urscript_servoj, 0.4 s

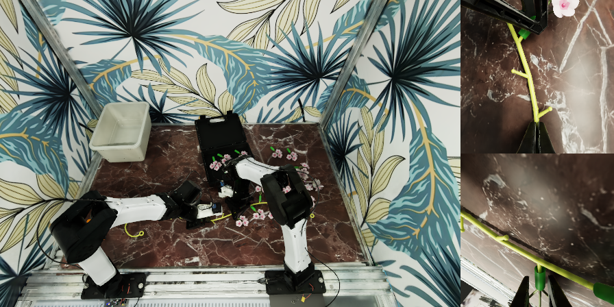R joints 29 117 78 -70 -18 -14, 231 -115 22, -43 12 -89, 57 -73 -37, 20. L joints -45 100 48 -11 21 38, 219 0 14, 3 -55 -83, -100 -5 -1, 4. Camera -99 -74 880, 60 -2 -80, -2 -100 1
servoj([0.5059, 2.0484, 1.3689, -1.2193, -0.3099, -0.2525]) # right
rq_move(200) # right
servoj([-0.7858, 1.7471, 0.8461, -0.1969, 0.3598, 0.6550]) # left
rq_move(243) # left

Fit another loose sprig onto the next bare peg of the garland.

servoj([0.4787, 1.9778, 1.4866, -1.3563, -0.2744, -0.3139]) # right
servoj([-0.7926, 1.7438, 0.8570, -0.2349, 0.3746, 0.6589]) # left
rq_move(214) # left
